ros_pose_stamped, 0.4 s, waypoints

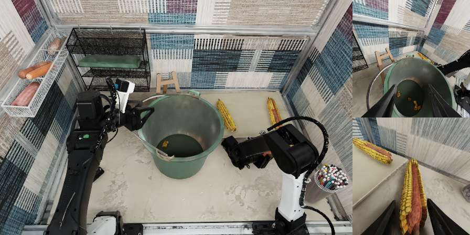R 323 -334 29, 37 -88 -31, -88 -44 20, 63. L 315 183 353, 63 -74 -24, -70 -67 26, 59. Camera -147 94 885, 62 -2 -79, -2 -100 1
right_pose: {position: {x: 0.3229, y: -0.3342, z: 0.0289}, orientation: {x: 0.719, y: -0.373, z: 0.450, w: 0.376}}
right_gripper: {position: 0.0630}
left_pose: {position: {x: 0.3148, y: 0.1833, z: 0.3532}, orientation: {x: 0.752, y: -0.233, z: 0.520, w: 0.333}}
left_gripper: {position: 0.0589}

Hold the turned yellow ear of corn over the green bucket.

right_pose: {position: {x: 0.3193, y: -0.3335, z: 0.0298}, orientation: {x: 0.723, y: -0.384, z: 0.415, w: 0.397}}
right_gripper: {position: 0.0561}
left_pose: {position: {x: 0.3148, y: 0.1833, z: 0.3532}, orientation: {x: 0.751, y: -0.233, z: 0.520, w: 0.334}}
